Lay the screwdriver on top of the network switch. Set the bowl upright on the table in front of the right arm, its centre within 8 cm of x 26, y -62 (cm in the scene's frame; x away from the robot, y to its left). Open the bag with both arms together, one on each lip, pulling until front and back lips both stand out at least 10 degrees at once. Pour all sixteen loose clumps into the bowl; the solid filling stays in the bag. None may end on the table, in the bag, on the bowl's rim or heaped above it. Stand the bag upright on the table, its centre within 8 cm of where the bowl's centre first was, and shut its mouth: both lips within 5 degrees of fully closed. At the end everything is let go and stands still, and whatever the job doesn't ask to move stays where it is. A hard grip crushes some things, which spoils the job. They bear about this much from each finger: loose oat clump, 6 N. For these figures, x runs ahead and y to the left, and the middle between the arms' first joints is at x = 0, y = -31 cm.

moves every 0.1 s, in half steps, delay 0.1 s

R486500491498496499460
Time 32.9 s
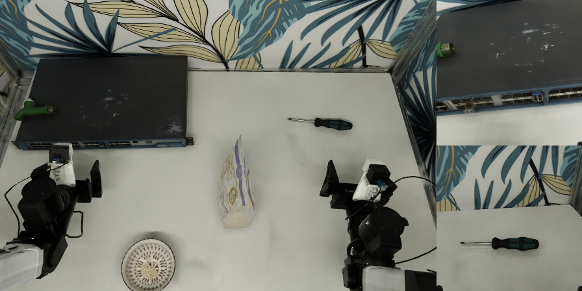C562 R573672332506512599600503494093 L414683337491537592599515503093

R475500482494492498460
R443502457489484494472
R421504438484476492492
R398524414476466484500
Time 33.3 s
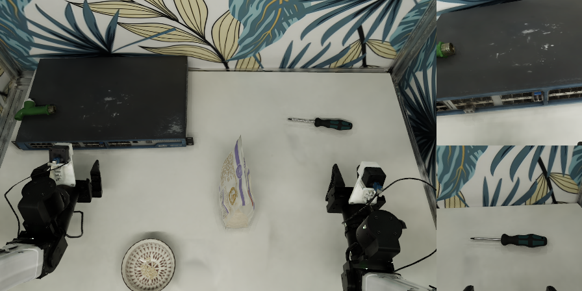C562 R567671328500513599600502500048 L414683337491537592599515503093

R391546399467460479500
R386576388458452469500
R388596385454448463500
R388604385450442451500
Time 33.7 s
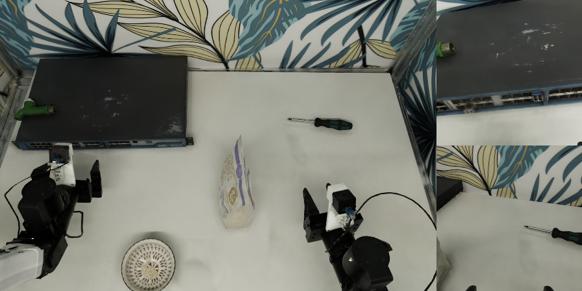C562 R547668313476517595597495526046 L414683337491537592599515503093

R388602383450438445500
R389578387454432435500
R387536397463430435500
R382500410473428436500
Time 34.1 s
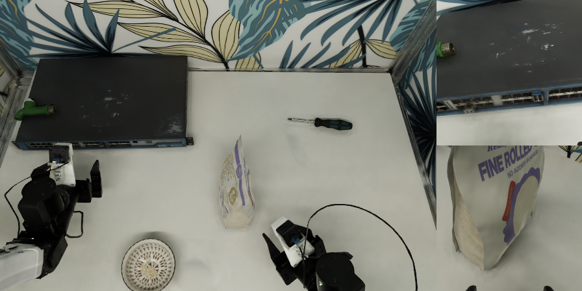C562 R525678295449544574576483563046 L414683337491537592599515503093

R379492418477430436500
R379496424481434437500
R375492429486436441500
R374500433490442447500
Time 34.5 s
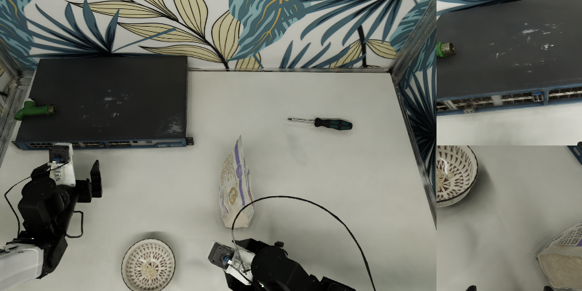C562 R500676281442569544538475589046 L414683337491537592599515503093

R374508433491444450500
R387518436493452457500
R401526439493458461500
R435526452496468471500
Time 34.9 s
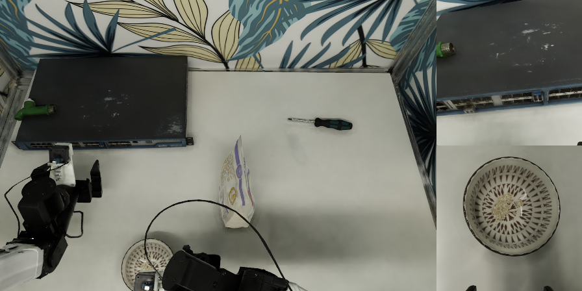C562 R477677271451584524504475597046 L414683337491537592599515503093

R458522463498476478500
R487512478499486485500
R499504487499492491500
R503500493498494493500
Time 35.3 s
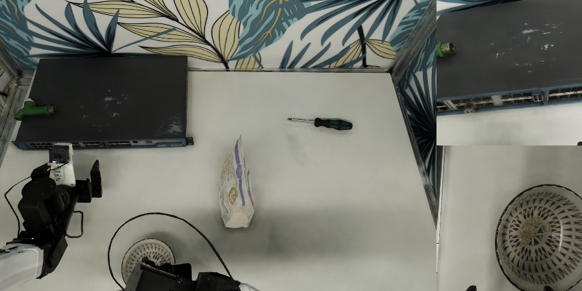C562 R469680266457589518492476597046 L414683337491537592599515503093

R502500494500496496500
R500498496
R498498495
R498498495
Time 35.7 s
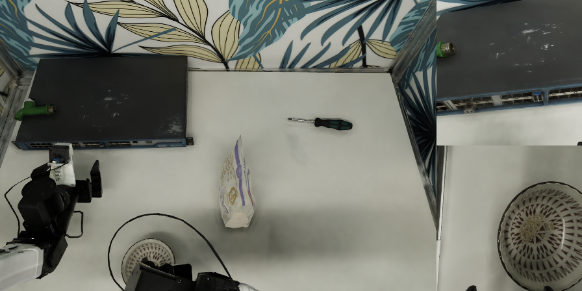C562 R470680266458589518491477597046 L414683337491537592599515503093

R500500496
hold
hold
hold
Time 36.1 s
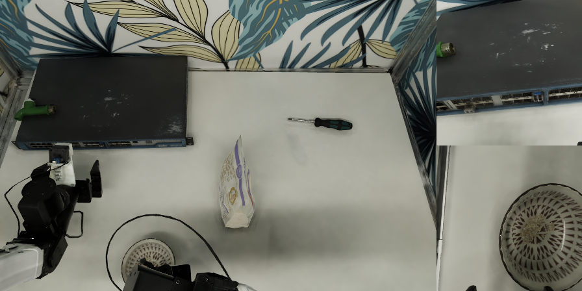C562 R469680265459589517489476597046 L414683337491537592599515503093

hold
R492510499
R484520498
R468538499
R453548499
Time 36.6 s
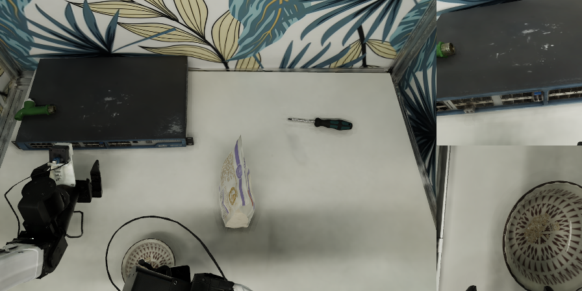C562 R469683265461591516488477597046 L414683337491537592599515503093

R447550505500500506500
R444546511501500509500
R449534515502502511500
R456524515501502513500
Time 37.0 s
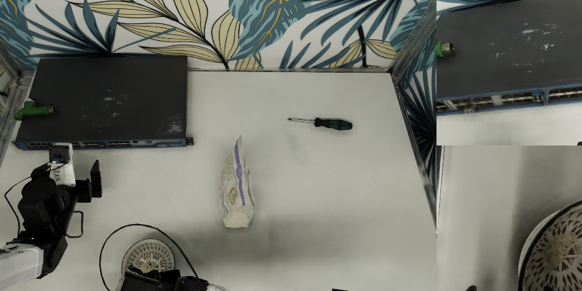C562 R464694264464592515486479597046 L414683337491537592599515503093

R465510514501502513460
R472500513502502511460
R479496509503502510477
R492498505498502506494
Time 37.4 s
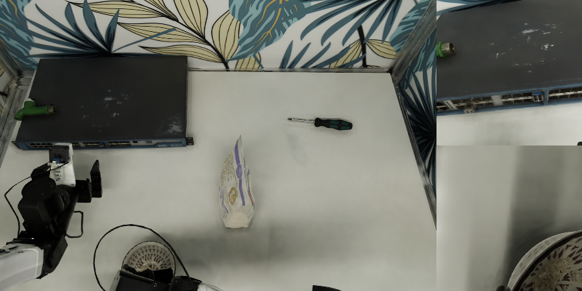C562 R460696266461591516487477596007 L414683337491537592599515503093

R492498505498502506494
R492498505498502506494
R492498505498502506494
R492498503498502506494
R492496503498502506494
R493494502
R493482502
R493470502
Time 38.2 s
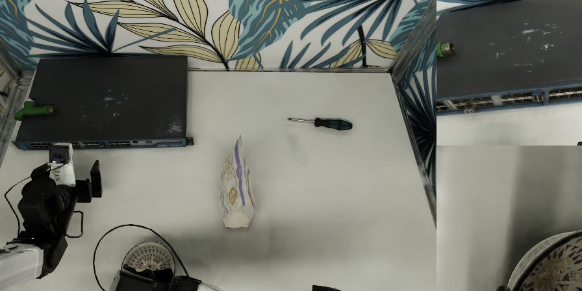C562 R460696265461591516487477596007 L414683337491537592599515503093

R495464502
R495456502
R495460509505504504494
R494462511507504505494
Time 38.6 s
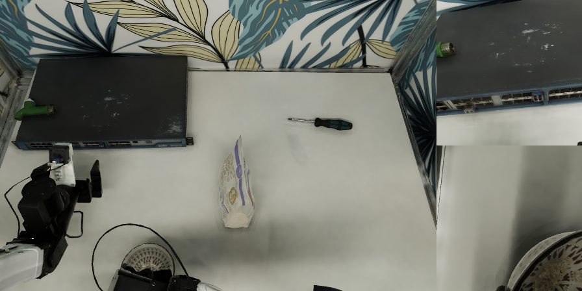C562 R460695264461591513485480597007 L414683337491537592599515503093

R496466511506504507494
R495466513506504507494
R495466513506504507494
R495466513506504507494
R494466511506504507494
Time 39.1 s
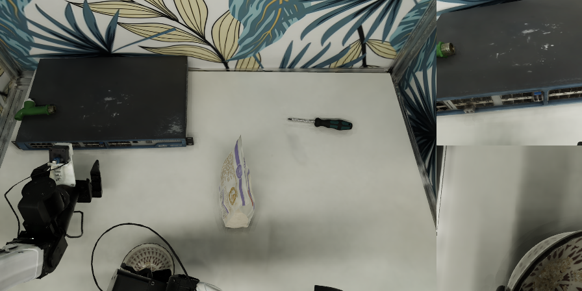C562 R460695264462592513485480597007 L414683337491537592599515503093

R495470509505504508494
R495476509504504506494
R497486507
R499498504
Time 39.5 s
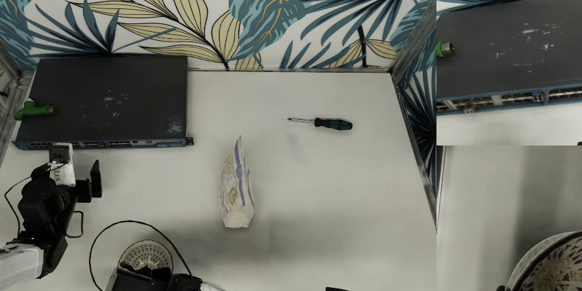C562 R459690265459590515487478597007 L414683337491537592599515503093

R502504501
R503506499
R503506499
R503506499
R503506499
R503506499
R503506499
R503504499
R503504499
R503504499
R501506498
R503504499
R502504501
R502504501
R511494498
R521482495
R548458491501504498494
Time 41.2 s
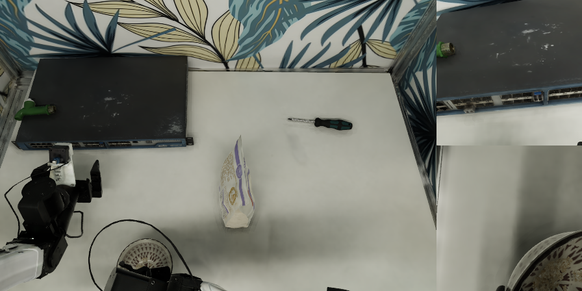C562 R460690265459590516488478597007 L414683337491537592599515503093

R573430487501508498494
R602406485503512499494
R622398484503514497494
R643414484501516492494
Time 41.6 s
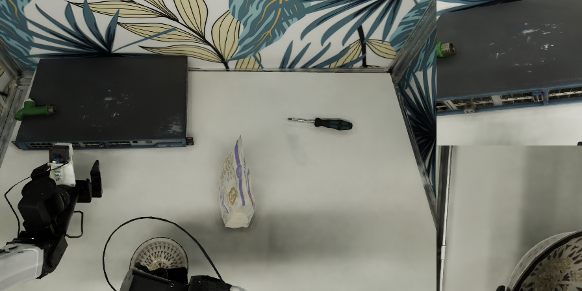C562 R470679264459589518492477597007 L414683337491537592599515503093

R656432482501518487494
R668458485499522485494
R677474490500528483494
R680492498499536485494
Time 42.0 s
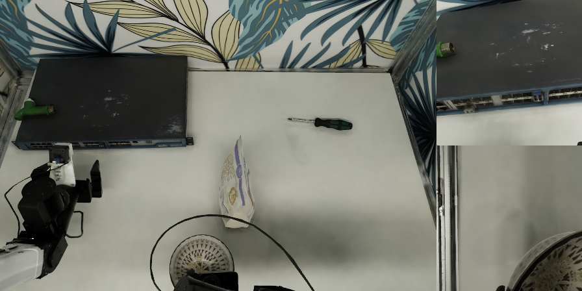C562 R492664262459588522501476597007 L414683337491537592599515503093

R680504504499542487494
R675528519500556489494
R668544525499566491494
R649566548498584493494
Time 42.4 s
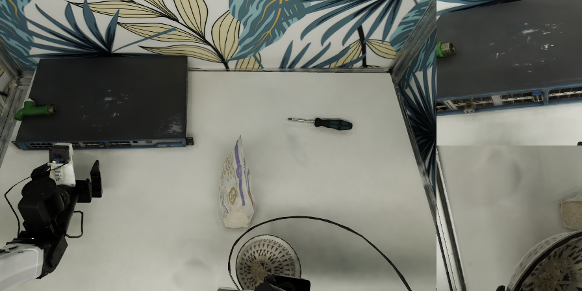C562 R519663263465588531522476594007 L414683337491537592599515503093

R629576566499596497494
R601580594500604500494
R575580614503604503494
R552566635508594507494
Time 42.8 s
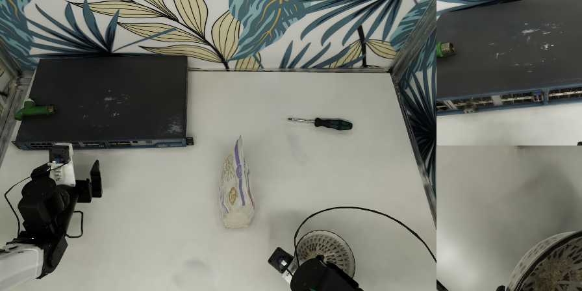C562 R541675273488590542567477571007 L414683337491537592599515503093

R537560651511584506495
R530554646511566506494
R527552637513552505494
R520544606514534503495
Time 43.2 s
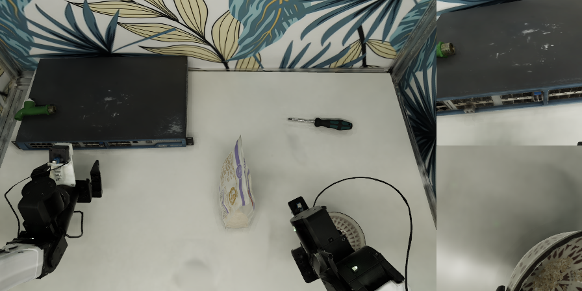C562 R550689291509592538591477535007 L414683337491537592599515503093

R512534581516522502495
R503522555515512501494 L513494499500502496460
R504520534513508501495 L527488495497504490460
R506516517507504498525 L559474490493510480460
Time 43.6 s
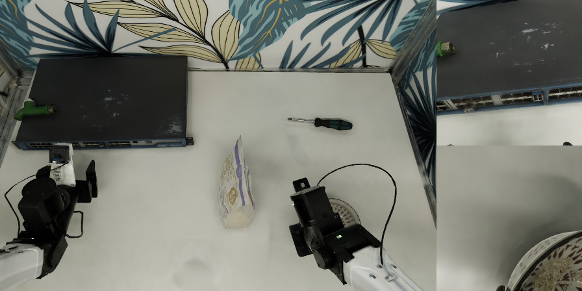C562 R552695302511591540595478523007 L414683336491538592599515503064

R507514509503504497525 L590454489490514470476
R507510505501504496518 L621438486483518459486
R507512498 L637438477473520451500
R505502487 L644450465459520450500
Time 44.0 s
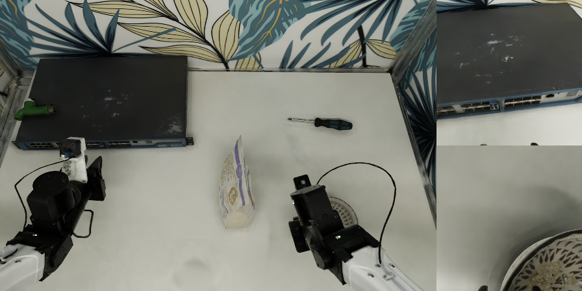C562 R552695305512589545595477521030 L429674336505541591600502494030

R501492479494502498500 L644460454450518451500
R489464479492502503500 L642466447442514457500
R477438481493504508500 L639466439436512459500
R457408501493508525500 L636464436432508464500
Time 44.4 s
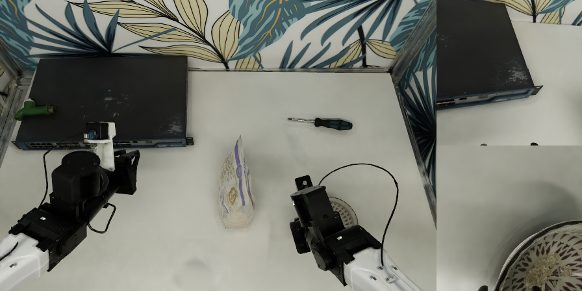C562 R552692304512589544595477519030 L454662332527551582596476483030

R444398511488512538500 L632474433428506469500
R438392522481514555500 L628482427426504476500
R433394530474514567500 L626482422424502480500
R430398531469512576500 L619482423429498484500
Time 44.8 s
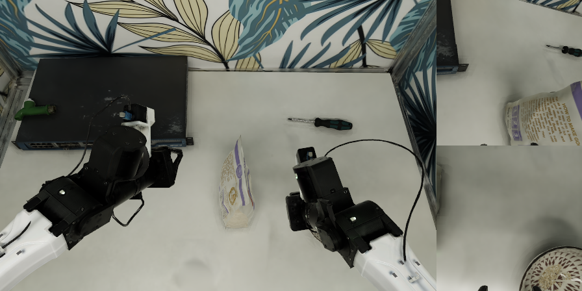C562 R543671311496588547599497513030 L479650325543564563588455485030

R422396530468506580500 L614484425433494485500
R408406523467498577500 L593500435443492491500
R398414521467492575500 L578512446452492497500
R398444509468488561500 L547526460465492502500
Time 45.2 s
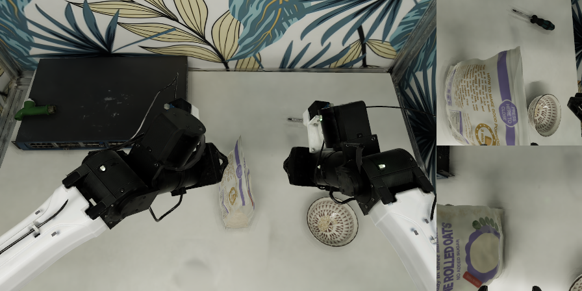C562 R533652322467584543594533507030 L500644317551574545583444497030

R406468499471488549500 L529528475478494502500
R426492487475490531500 L508524484486496503500
R442504484481492521500 L504512491490496503500
R460506483486494514500 L503510493493498502500
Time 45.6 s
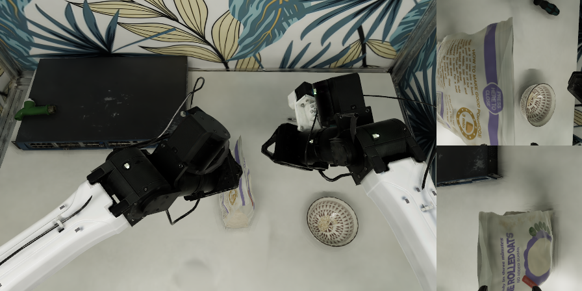C562 R522646325449579534585553505030 L505646314550578538583444505030

R475504488490496509500 L504508495495500502500
R483504494493496508500 L504508495
R485504494493496506500 L504508495
R485504494494494504500 L502506494
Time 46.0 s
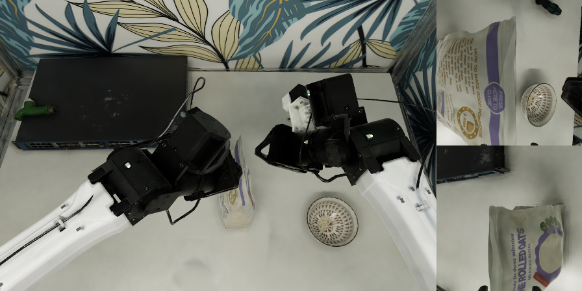C562 R520646324447578532583555504030 L505647314549578538583445506030

R485504494494494504500 L502502494
R487504495496494505500
R491500495
R497498497
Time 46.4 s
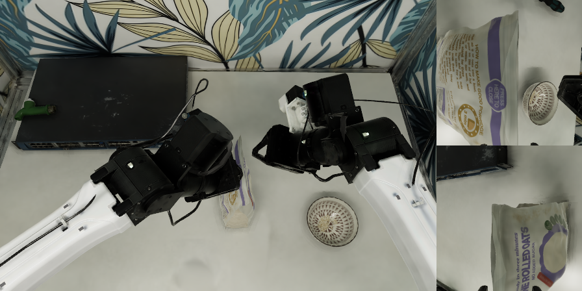C562 R519647324445578529582557504030 L505647313549579537584445506030

hold
hold
hold
hold
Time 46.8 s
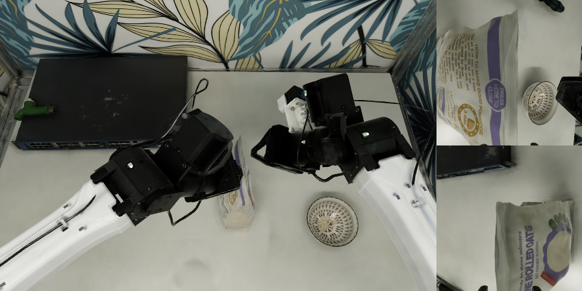C562 R518647324444577529582558504030 L505647313549579537584445506030

R495508502 L499504502
R490514505 L499508502500498500500
R479526509 L499512502498496499500
R474538513 L501518503
R481544516 L501522503497496501500
R491542518 L501524503
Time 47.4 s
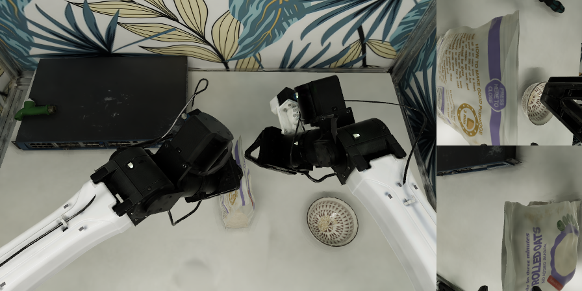C562 R515649323443577527581558506030 L505648313549579537583445507030

R499528519503506497500 L502522501
R501518515503504497500 L500518500
R502514511503504497500 L499514502
R502514507 L499512502
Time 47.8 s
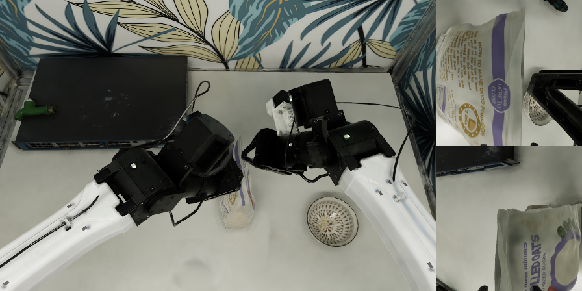C562 R514652325443577527581558506030 L506649313548580536583446509030

R502514507 L501512503
R502514505 L499508502
R502512505 L499504504
R503508503 L499502502
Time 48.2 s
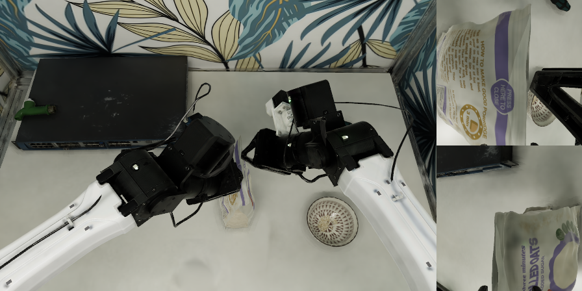C562 R514653325444578528582557506030 L506650313548580536584446509030

R501504503
L499496502
L497496501
hold
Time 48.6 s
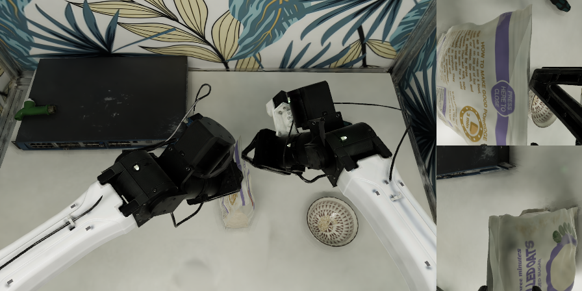C562 R514654326444578529582557505030 L506651313548580536584446509030

hold
R499502497
R498504499
R498508499
R497510501
R497514501
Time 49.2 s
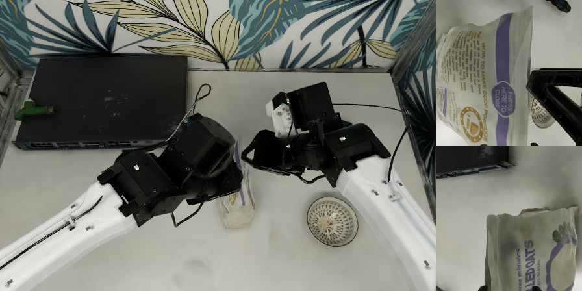C562 R514655326444578529582557505030 L506651313548580537584446509030

R497516503
R499524504
R501532503
R507540498
